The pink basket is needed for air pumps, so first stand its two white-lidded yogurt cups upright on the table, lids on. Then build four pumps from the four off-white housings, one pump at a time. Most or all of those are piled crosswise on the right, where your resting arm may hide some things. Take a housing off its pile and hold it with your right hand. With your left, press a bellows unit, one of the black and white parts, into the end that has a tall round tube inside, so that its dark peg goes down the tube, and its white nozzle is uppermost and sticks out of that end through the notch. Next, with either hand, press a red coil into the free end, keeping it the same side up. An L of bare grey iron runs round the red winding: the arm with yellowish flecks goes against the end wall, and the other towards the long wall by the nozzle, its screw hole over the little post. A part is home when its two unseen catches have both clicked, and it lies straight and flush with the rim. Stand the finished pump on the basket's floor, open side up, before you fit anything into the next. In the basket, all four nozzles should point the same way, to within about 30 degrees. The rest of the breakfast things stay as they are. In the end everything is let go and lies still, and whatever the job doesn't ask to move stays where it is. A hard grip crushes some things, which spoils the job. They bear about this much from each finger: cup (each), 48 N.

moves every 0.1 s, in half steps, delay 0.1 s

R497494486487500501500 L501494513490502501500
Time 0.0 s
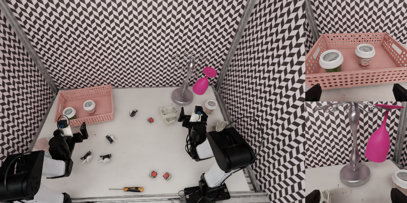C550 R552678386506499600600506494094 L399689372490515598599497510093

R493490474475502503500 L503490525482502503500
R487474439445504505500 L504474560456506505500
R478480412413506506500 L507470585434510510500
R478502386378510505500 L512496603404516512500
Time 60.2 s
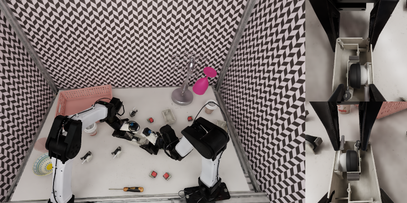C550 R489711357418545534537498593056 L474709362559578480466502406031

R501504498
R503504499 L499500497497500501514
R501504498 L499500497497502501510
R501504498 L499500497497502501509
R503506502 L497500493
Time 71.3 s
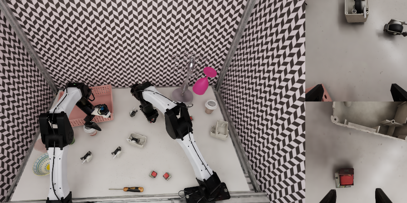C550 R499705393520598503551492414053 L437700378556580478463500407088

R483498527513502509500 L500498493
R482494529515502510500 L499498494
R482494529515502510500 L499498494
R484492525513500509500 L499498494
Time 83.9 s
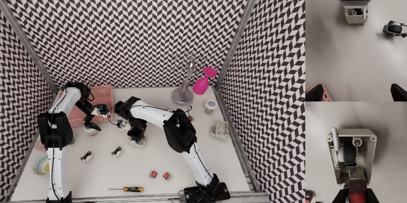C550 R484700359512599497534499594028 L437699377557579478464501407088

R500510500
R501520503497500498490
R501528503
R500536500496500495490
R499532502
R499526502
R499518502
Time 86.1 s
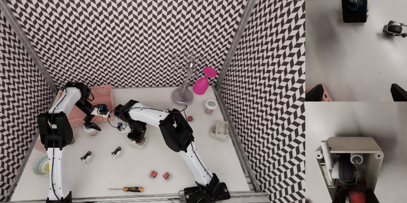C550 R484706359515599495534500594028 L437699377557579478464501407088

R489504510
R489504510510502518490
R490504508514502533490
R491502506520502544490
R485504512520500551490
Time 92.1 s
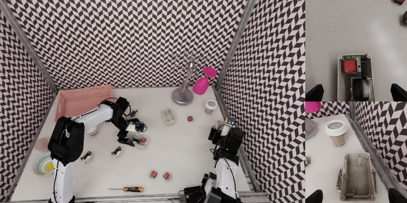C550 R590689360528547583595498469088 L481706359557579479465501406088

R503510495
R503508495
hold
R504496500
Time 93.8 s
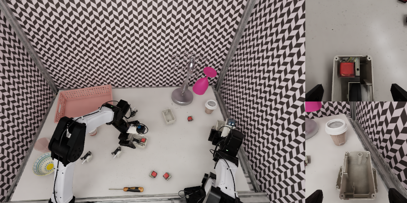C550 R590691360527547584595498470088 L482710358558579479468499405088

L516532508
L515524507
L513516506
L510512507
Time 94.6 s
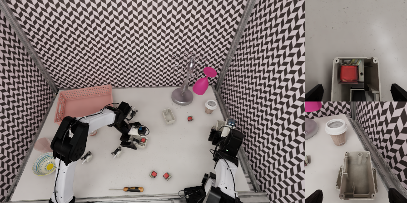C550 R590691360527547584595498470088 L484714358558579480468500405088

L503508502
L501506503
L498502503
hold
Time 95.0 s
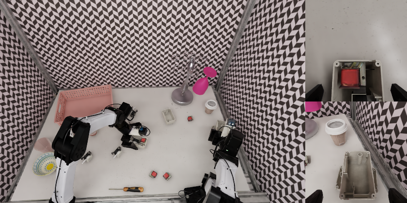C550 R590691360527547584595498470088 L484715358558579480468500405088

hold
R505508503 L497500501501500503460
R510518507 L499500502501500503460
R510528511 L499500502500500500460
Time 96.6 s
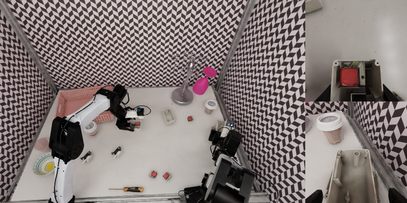C550 R593699364528546584595498469088 L474692373549587495497496400055

R495510497 L374426585488396533490
R499504497 L370476590488390526490
L369504596492386523490
L367506602502384516490
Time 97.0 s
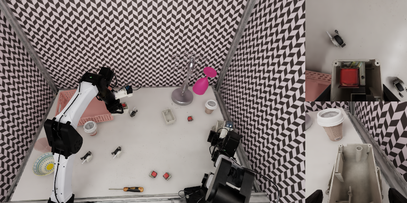C550 R592700363528547584595498469088 L456679389533593515546498411055

L373490616517384511490
L375478624528384504490
L376472634539386499490
L374470640549386491490
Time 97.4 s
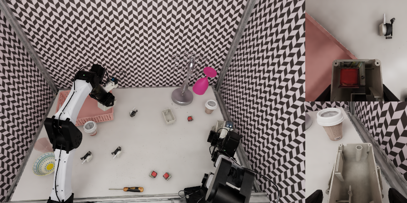C550 R592700363528547584595499469088 L437682402513595529586504448055

L372470643559388486490
L381478637559398483490
L389488631556408484490
L425494602546436487490
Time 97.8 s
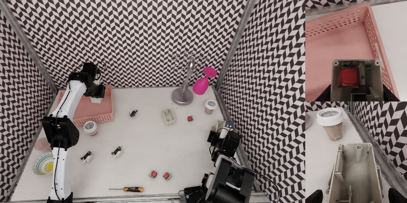C550 R592700363528547584595499469088 L420685419496588548600505498055

L453504572536460492490
L476498544528478497490
L484488535525486497490
L486460534526490500490
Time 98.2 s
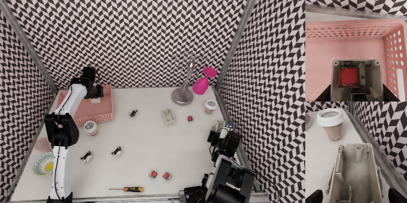C550 R592700363528547584595499469088 L414694425489585551598502518055

L487436535529492502490
L487428532529494502490
L487432527525494502490
L488432523523496501490
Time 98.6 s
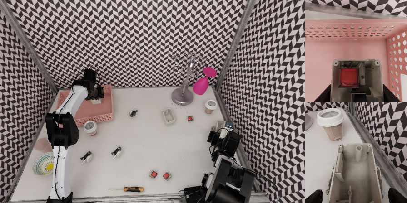C550 R592700363528547584595499469088 L414697426489584552598501520055

L488428523523496501490
L489430521522496502490
L489438517518496502490
L491458511513498501490
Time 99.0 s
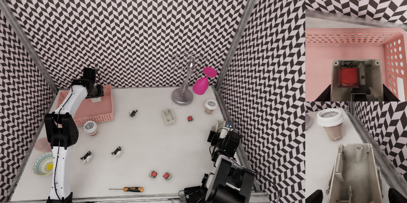C550 R592700363528547584595499469088 L413694428488582556598500520055

L494484506
L496502502
L498514499
L500518496493500500490
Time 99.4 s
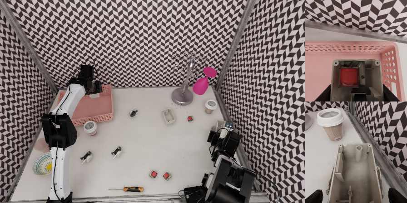C550 R592700363528547584595499469088 L412687430487577563598499522055

L502518494494500501490
L500518496
L502516497
L502516497
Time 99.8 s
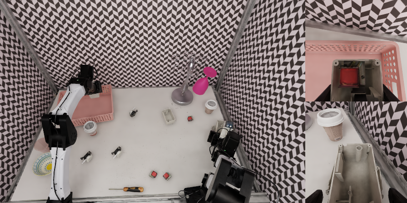C550 R592700363528547584595499469088 L412687430487577562598499522055

L502516497
L502516497
L502514497
L503514499
L503514499
L503512499
L502510501
L502510501
R500500500500500500460 L506522509
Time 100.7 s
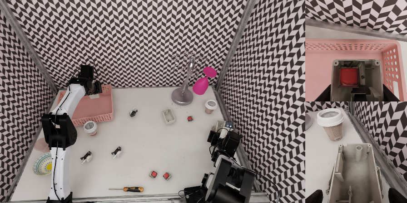C550 R592700363528547584595499469088 L412688430486578561598500522055

R500500500500500500460 L510532514
R500500500500500500460 L514546523501502498490
R500500500500500500460 L516550534
R500500500500500500460 L517544532507502497490
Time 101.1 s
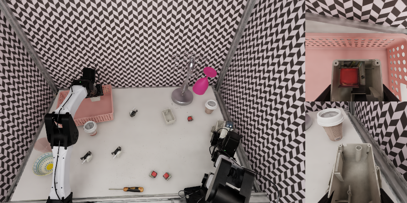C550 R592700363528547584595499469056 L412694430486580558597501522055

R500500500500500500460 L516538527508502498490
R500480500 L515528521511502498490
R500462500 L511526519511502498490
R465436499491488499490 L510524518511500498490
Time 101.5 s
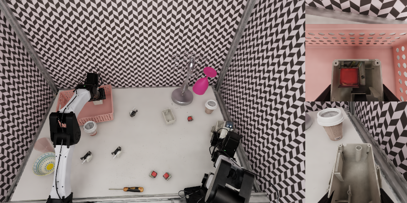C550 R592700362528548583595499469056 L413706432486581557598501522055

R431414503482474498490 L509518520511500498490
R378428497469454497490 L510516518511500498490
R343466482454440497490 L509518515508500498490
R324510467446432499490 L509516513508500498490
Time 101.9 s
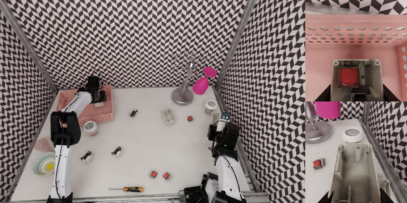C550 R579684365515548587599495486056 L413711432486580558598501522055

R325522461449430498490 L509514513508500498490
R330518464461428498490 L507506512507500497490
R330506472474426500490 L507496512507500497490
R328496479490424505490 L507492512506502499515
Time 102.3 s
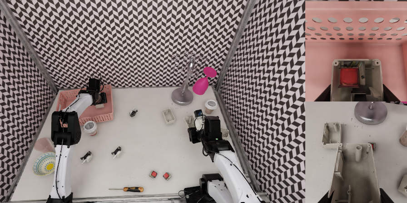C550 R550685361481567572596497528056 L413714433486580558598501522055

R321486487500422512490 L508492510506502499515
R318494494511420519490 L508492510506502499513
R313496503523422527490 L507494507
R313510510532424535490 L507478504
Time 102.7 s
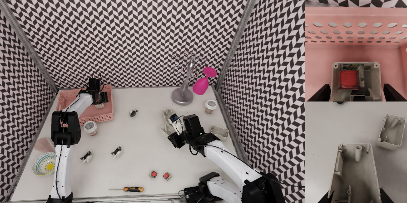C550 R524692356454572552577503564056 L413714434487579560598500522069

R313530506537426538490 L506462502
R335538505539438539490 L509434494500504500500
R351524509542446542490 L510410485498508499500
R393504519542464539490 L523394446496526500500
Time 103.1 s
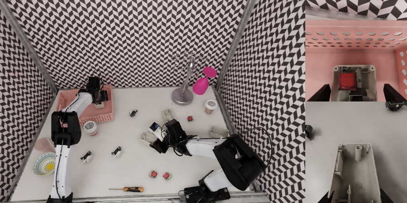C550 R501706354432564535550506586056 L414710434487578561598500522069

R429502521536478533490 L537370410494544498500
R462504514524488522490 L550346375498562499500
R477506506516492515490 L560332367505572496500
R483508501511494509490 L568362354509584497485
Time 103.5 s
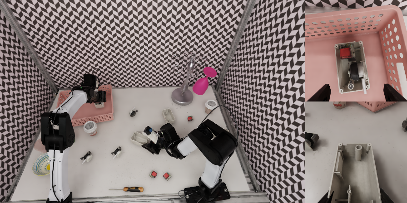C550 R492710357421550535541500591056 L417697421497581558600500504069

R488514497506494506490 L573400342511590498485
R489512495502494504490 L577450328511590498492
R493510493501494503490 L582470329517586496500
R497512491 L584476333520566494500
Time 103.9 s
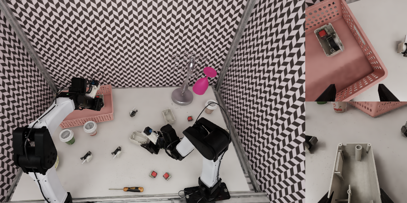C550 R491711358419546537541498591056 L426684396521580556594499467054

R497512491 L586472337520550494500
R497512491 L584488344519532493500
R497512491 L574510352516518494500
R498512492 L563550362510508495500
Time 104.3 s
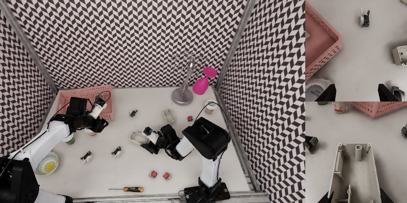C550 R490711358419545536540498592056 L439685368535577553583500445054

R500512493 L551574373508500495500
R500512493 L540576397506494494500
R502512494 L531566418509492494500
R503510495 L521538456512490493500
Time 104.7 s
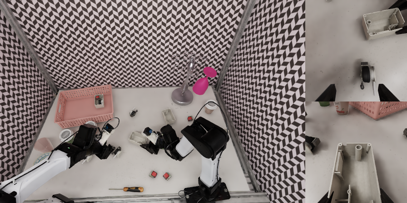C550 R490711358418544535539498592056 L448700344538578550579500439054

R503510495 L512520482513488491500
R503510495 L506506506511490490500
R503510495 L502506511510492492500
R503510495 L502502508506496494500
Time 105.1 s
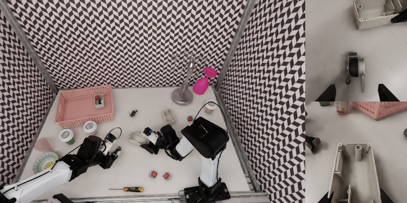C550 R490711358417544535538498592056 L451706339537576553581501442054

R503510495 L501502503505496496500
R503510495
R505510496
R504508498
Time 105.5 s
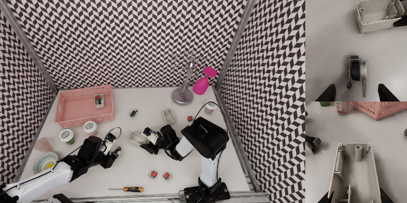C550 R490711358417544535538498592056 L451707340537575555582501443054

R504508498 L499498497
R504508498 L499498497
R504508498 L501496498
R504508498 L503494499
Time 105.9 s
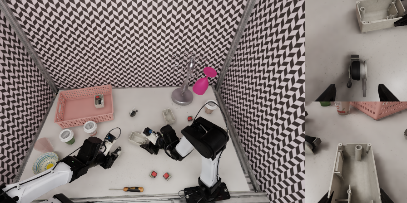C550 R489711357417544535538498592056 L451707340537575555582501443054

R504508498 L503496499
R504506498
R504506498
R504506498
R504506498
R504506498 L501512503500502500500
R504506498 L501522506500504500500
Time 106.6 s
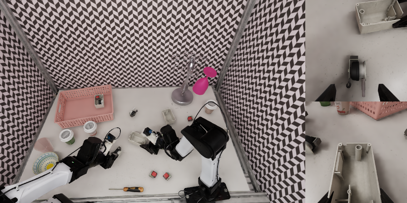C550 R489711357417544535538498592056 L451707340538574556582500443054

R504506498 L505534508
R504506498 L506540509
R504506498 L508532510
R504506498 L510522511
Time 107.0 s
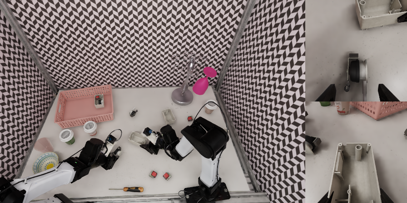C550 R489711357417544535538498592056 L451712340537575554582500443054

R504506498 L508510510
R504506498 L507504507
R504506498 L504502505
R504506498 L503504502
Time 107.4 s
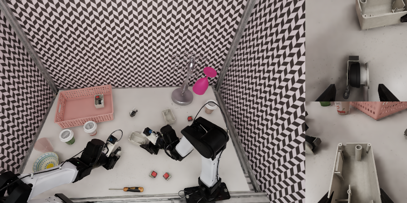C550 R489711357417544535538498592056 L452713341538574556582500443054

R504506498 L501506498
R504506498 L501506498
R504506498 L499506497
R504506498 L498504499
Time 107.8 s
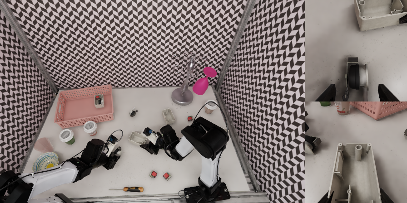C550 R489711357417544535538498592056 L452714342539574556582500442054

R504506498
R504506498
R504506498
R504506498
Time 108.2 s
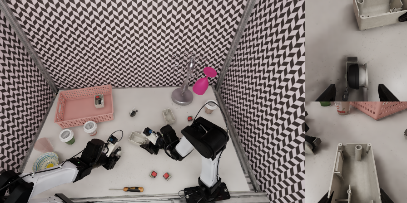C550 R489711357417544535538498592056 L452714341539574555581501442054

R504506498
R504506498 L500500500500500500460
R504506498 L500500500499500502460
R504506498 L500500500499500502465
R504506498 L500500500500500500470
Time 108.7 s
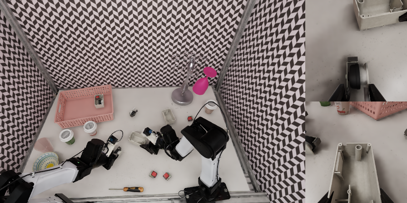C550 R489711357417544535538498592056 L452714341539574555581501442031

R504506498 L500500500500500500470
R504506498 L500500500500500500470
R504506498 L500484500
R504506498 L500468500
R504506498 L498424518496514507490
R504506498 L500384540495528511490
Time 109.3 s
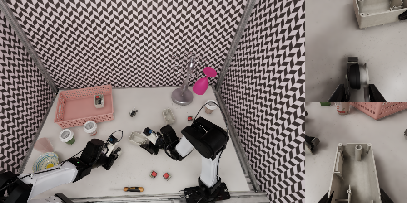C550 R489711357417544535538498592056 L452713341539575554581501441031

R504506498 L502358568492552516490
R504506498 L503366566486574522490
R504506498 L510428544477594525490
R504506498 L523476520471606522490
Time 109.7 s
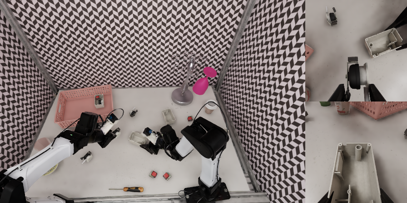C550 R489711357417544535538498592056 L452690357542575551572507431031

R504506498 L543508492472614513490
R504506498 L560512481478616505490
R504506498 L579518470485614490490
R504506498 L592524464489612481490
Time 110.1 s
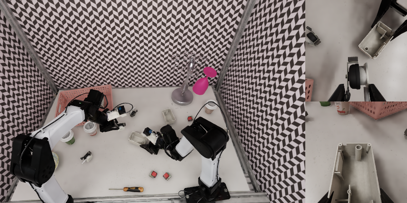C550 R489711357417544535538498592056 L457689368551584515523504403031

R504506498 L594536454489598476490
R504506498 L596542447491588473490
R504506498 L571530448492564476490
R504506498 L548516459492542478490
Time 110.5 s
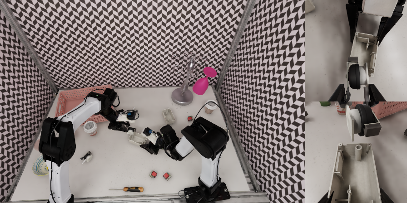C550 R489711357417544535538498592056 L471698367558581487477501403031

R504506498 L526506471494524484490
R504506498 L517504478493514488490
R504506498 L513500480491508492490
R504506498 L512498482490504493490
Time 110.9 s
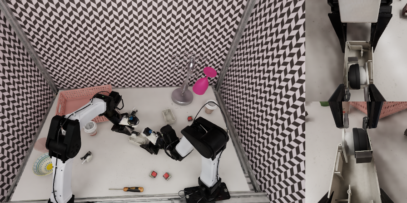C550 R489711357417544535538498592056 L474701365559578480464504407031

R504506498 L512496482490502493490
R504506498 L512496482490502493490
R504506498 L509496482490502493490
R504506498 L510496480489502495490
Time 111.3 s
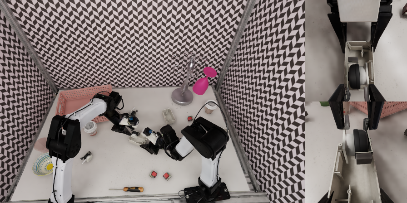C550 R489711357417544535538498592056 L474701365560578480464504407031

R504506498 L507498481491502496490
R504506498 L505500484491502499490
R504506498 L503500488493502500490
R504506498 L501500491
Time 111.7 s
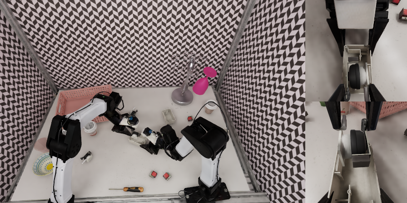C550 R489711357417544535538498592056 L475701364561576478464502407031

R504506498
R504506498 L501496503
R504506498 L502496504
R504506498 L501496506
